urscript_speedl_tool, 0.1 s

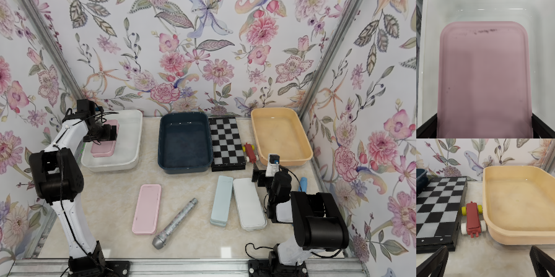R 252 789 512, 0 28 96, 100 -1 1, 94. L -458 765 650, -6 88 47, 99 1 11, 88. Camera 888, 1 77 64, 100 -1 0

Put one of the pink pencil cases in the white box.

speedl(in_tool([0.000, 0.000, 0.000, 0.00, 0.00, 0.00]), a=5) # right
rq_move(0) # right
speedl(in_tool([-0.035, -0.017, 0.123, 0.02, 0.01, -0.02]), a=5) # left
rq_move(127) # left
